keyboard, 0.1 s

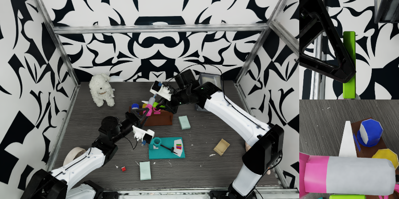R 44 619 468, -68 70 24, 31 -3 95, 24. L -14 627 427, 76 1 65, -3 100 2, 40. Camera 889, 0 78 63, 100 0 0

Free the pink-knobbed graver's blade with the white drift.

R> x24 L> d2 x40
